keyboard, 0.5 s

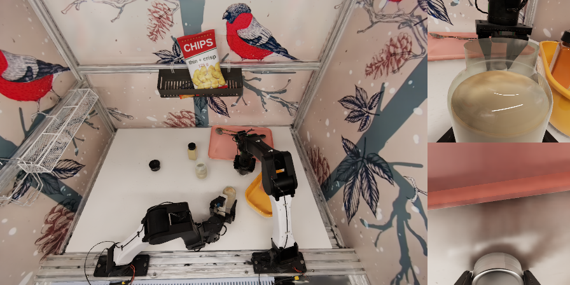R 146 865 536, 1 100 0, 97 0 -25, 40. L 61 841 370, 45 10 89, 89 -9 -44, 63. Camera 883, -1 76 65, 100 1 0

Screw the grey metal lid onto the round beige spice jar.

R> r1 k1 q30 x14 L> x15
